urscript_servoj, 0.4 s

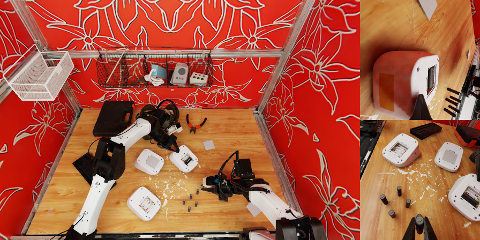R joints 5 69 26 -23 -57 -74, 203 -148 100, 17 85 -50, 98 -8 20, 9. L joints -27 144 126 -63 44 5, 407 -34 66, -21 -67 -71, -50 -55 67, 0. Camera -110 -45 873, 67 0 -75, 0 -100 0
servoj([0.0823, 1.1964, 0.4526, -0.3932, -0.9960, -1.2979]) # right
rq_move(230) # right
servoj([-0.4672, 2.5220, 2.2026, -1.1019, 0.7682, 0.0940]) # left
rq_move(255) # left

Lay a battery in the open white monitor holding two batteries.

servoj([0.2891, 1.3072, 0.7318, -0.5412, -0.6299, -1.3727]) # right
rq_move(255) # right
servoj([-0.4675, 2.5460, 2.1883, -1.0974, 0.7170, 0.0920]) # left
